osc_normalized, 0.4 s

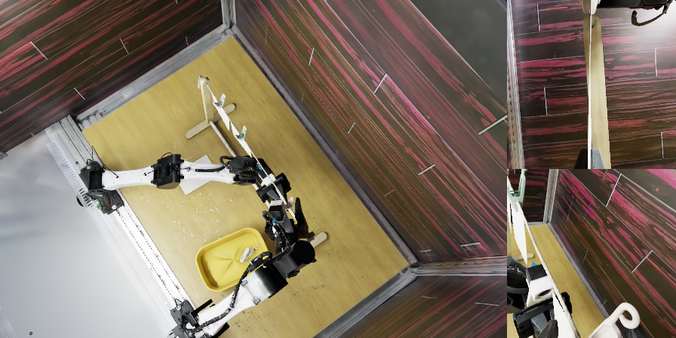R 449 -175 462, 61 73 -30, 79 -51 33, 47. L 464 -166 307, -6 -90 43, -100 2 -10, 1. Camera 261 -276 1675, 13 19 -97, 82 -58 0

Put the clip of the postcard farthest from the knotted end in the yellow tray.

[-0.006, -0.001, 0.004, -0.001, -0.004, -0.001, 0.74, -0.002, -0.003, 0.001, 0.000, 0.000, 0.000, 1.00]
